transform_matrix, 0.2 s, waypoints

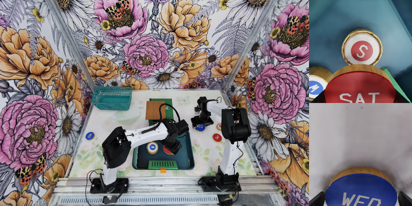R 368 -273 16, -1 0 -100, 15 -99 0, 93. L 182 -34 98, 3 -8 -100, -66 -75 4, 79. Camera -133 47 886, 64 1 -77, -1 -100 -2
right matrix: 0.988 0.153 -0.013 0.368 0.153 -0.988 -0.004 -0.273 -0.013 0.002 -1.000 0.016; gripper: 0.093
left matrix: 0.754 -0.657 0.030 0.182 -0.653 -0.753 -0.080 -0.034 0.075 0.041 -0.996 0.098; gripper: 0.079

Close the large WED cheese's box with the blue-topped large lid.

right matrix: 0.988 0.152 -0.012 0.368 0.152 -0.988 -0.004 -0.273 -0.012 0.002 -1.000 0.016; gripper: 0.094
left matrix: 0.753 -0.656 0.046 0.186 -0.652 -0.754 -0.080 -0.037 0.087 0.030 -0.996 0.094; gripper: 0.069
